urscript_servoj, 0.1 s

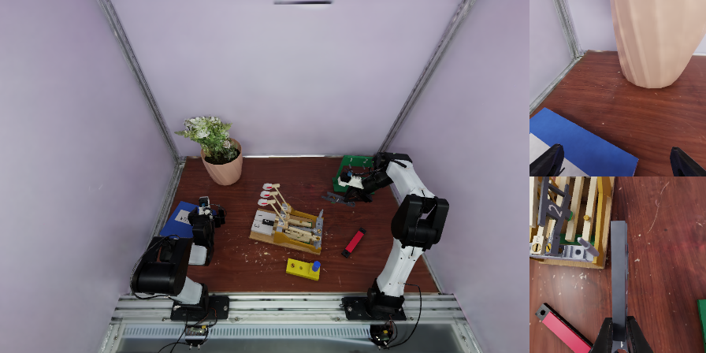R joints -8 115 102 -84 -37 -92, 371 -261 152, -1 61 -79, 99 -13 -11, 10. L joints -3 87 13 58 -14 1, 358 325 95, 94 19 -28, 17 -98 -8, 86. Camera -123 67 884, 64 1 -77, 0 -100 -1
servoj([-0.1413, 2.0104, 1.7889, -1.4729, -0.6418, -1.6045]) # right
rq_move(225) # right
servoj([-0.0607, 1.5134, 0.2220, 1.0087, -0.2388, 0.0209]) # left
rq_move(0) # left

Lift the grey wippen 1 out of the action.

servoj([-0.1863, 2.1745, 1.7266, -1.3499, -0.6792, -1.7523]) # right
rq_move(255) # right
